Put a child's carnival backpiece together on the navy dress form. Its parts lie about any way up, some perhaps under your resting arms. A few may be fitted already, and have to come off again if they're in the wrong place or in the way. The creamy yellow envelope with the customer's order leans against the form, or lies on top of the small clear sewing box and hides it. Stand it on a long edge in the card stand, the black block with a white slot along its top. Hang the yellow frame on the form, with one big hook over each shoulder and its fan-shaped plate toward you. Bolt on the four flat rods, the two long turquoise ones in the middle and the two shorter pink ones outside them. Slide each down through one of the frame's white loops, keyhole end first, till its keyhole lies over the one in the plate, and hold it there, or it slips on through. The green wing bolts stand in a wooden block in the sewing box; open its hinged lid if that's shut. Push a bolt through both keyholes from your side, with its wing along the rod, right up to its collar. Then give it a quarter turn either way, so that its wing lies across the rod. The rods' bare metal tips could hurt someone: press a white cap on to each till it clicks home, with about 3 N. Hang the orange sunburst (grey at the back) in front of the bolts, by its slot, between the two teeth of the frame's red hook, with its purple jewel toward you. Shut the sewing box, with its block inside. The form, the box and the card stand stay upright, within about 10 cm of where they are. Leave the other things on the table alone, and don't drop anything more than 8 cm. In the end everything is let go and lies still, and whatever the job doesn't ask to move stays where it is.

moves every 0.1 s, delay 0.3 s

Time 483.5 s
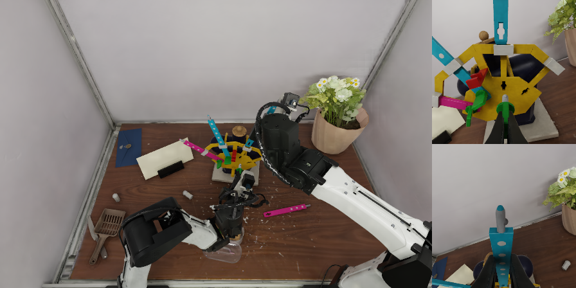C550 R537624378506524597593533486018 L519678367516497599594531485006

R498506500
R499506500
R498506500498499498490
R498506500498499498490
R499506501498499498490
R498506501498499498490
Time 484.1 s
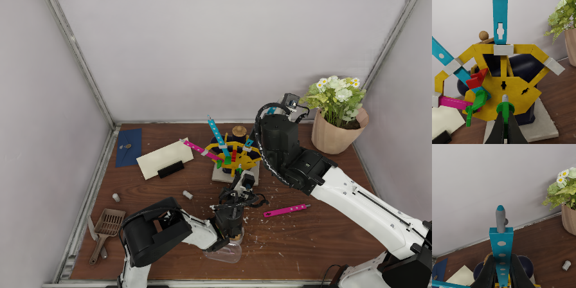C550 R537624378507524597593533485018 L519678367516497599594531485006

R498506500
R499506501
R499505501
R499505500
R499505500
R499505500
R499505500
R500505500
R500505500
R500505500
R500505500
R500505500
R500505500
R500504500
R500504500
R500503500498500498490
R500502500497500498490
R502496500498500498490
R503491500
R503484501
R506481499502500501490
R506482498503500502490
R506482498504501502490
R506482498504501502490
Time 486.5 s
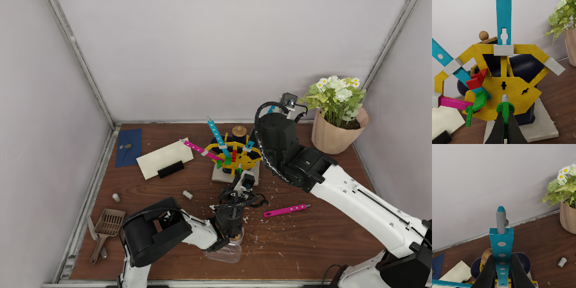C550 R537625378506528596594530485018 L519678367516497599594531485006

R506482498504501502490
R506482498504501502490
R506482498504501502490
R506482498504501502490
R505482498504501502490
R505482498504501502490
R504484498504501503490
R503487499504501503490
R502490501504502504490
